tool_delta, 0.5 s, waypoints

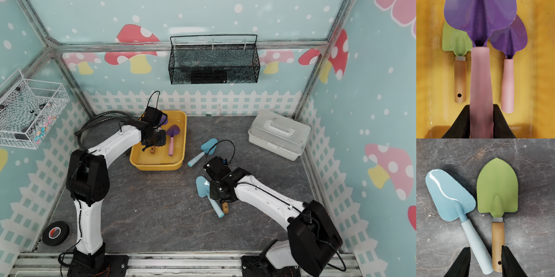R 48 798 363, -9 94 32, 100 8 3, 35. L -233 794 613, 2 89 45, 100 -3 1, 24. Camera 887, 0 78 62, 100 0 0

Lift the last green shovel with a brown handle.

R480517505491491495499 L498498505503499502476
